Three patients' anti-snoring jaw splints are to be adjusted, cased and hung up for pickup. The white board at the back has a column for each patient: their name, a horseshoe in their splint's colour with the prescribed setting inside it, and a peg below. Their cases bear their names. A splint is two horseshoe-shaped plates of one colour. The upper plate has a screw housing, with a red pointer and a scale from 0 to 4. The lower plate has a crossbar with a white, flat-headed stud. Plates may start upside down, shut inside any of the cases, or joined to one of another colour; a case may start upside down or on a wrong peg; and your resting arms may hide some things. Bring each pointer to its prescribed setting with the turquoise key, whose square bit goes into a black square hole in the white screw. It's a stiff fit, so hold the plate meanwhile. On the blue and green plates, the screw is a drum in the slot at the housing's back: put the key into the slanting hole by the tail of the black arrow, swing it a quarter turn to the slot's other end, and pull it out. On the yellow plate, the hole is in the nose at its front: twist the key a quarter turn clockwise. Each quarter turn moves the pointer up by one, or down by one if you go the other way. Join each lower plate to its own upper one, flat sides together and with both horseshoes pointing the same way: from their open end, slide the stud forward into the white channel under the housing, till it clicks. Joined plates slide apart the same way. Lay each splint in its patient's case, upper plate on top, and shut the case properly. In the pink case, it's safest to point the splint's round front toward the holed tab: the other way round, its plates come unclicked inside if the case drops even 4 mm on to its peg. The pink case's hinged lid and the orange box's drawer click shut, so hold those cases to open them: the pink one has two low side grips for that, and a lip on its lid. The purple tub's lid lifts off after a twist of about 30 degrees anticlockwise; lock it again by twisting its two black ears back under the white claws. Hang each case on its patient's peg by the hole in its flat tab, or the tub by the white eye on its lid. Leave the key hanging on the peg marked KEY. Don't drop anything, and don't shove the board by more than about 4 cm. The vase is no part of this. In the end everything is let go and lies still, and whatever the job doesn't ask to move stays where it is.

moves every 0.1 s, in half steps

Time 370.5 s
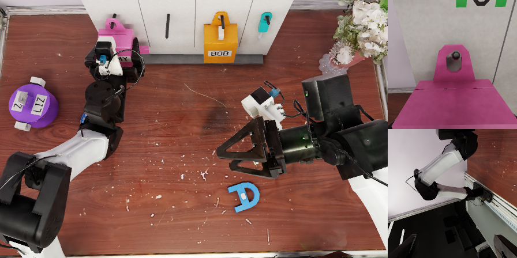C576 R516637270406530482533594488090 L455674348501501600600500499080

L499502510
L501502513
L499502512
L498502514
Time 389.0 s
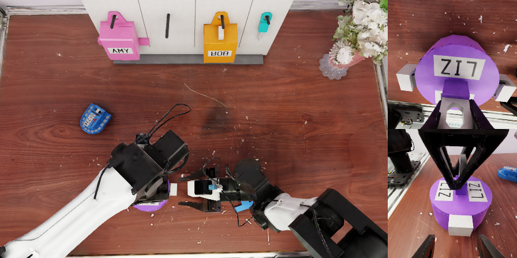C576 R494699258404527497497503600050 L474693257494599491599506509028

R489494512501506502500
R491492510503506503500
R492492508503504503500
R494492509
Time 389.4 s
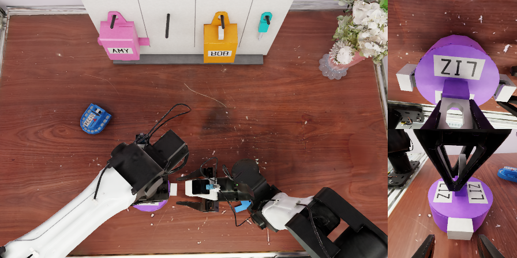C576 R493700258404527497498503600050 L474693257494599491599506509028

R496492509501504502500
R498492508
R499494506
R499492506
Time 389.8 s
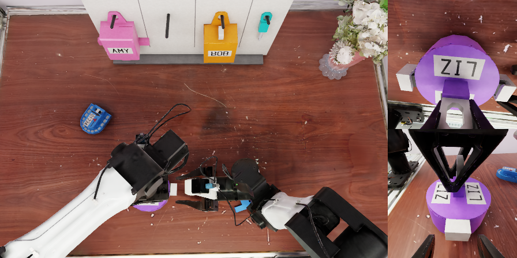C576 R492699259404527498499503600050 L474693257494599491599506509028

R499494504501502502460
R500494502501502502460
R500496502501502502469
R500496500501500502472
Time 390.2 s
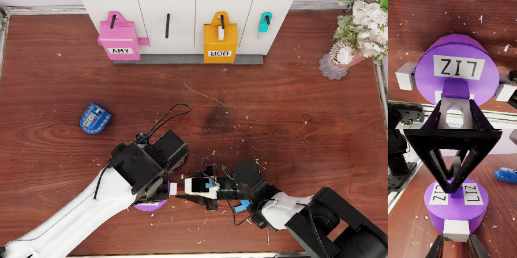C576 R492699259404526499500503600028 L474692257494599491599507509028

R500496500501500502472
R500498498501500502472
hold
hold
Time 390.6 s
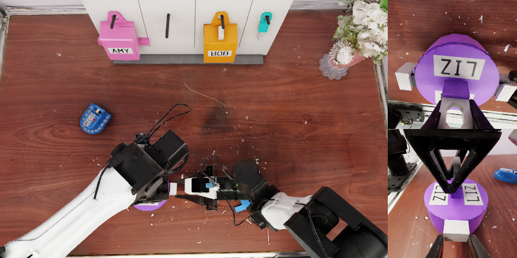C576 R492699259403526499500503600028 L474692257494599491599507509028

hold
hold
hold
L500502500500494500490
